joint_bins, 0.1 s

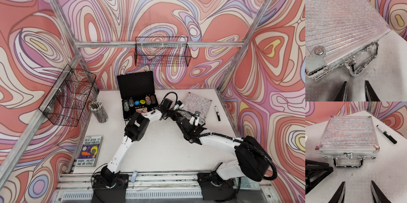R joints 38 83 42 -16 53 51, 322 -219 117, 75 -42 -51, -49 -87 1, 41. L joints -38 148 111 -5 40 -1, 427 -167 28, 5 -86 -51, -84 -31 45, 28. Camera -125 62 892, 64 -1 -77, -2 -100 0

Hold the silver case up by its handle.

128 128 128 128 128 128 109 127 133 136 128 127 126 74
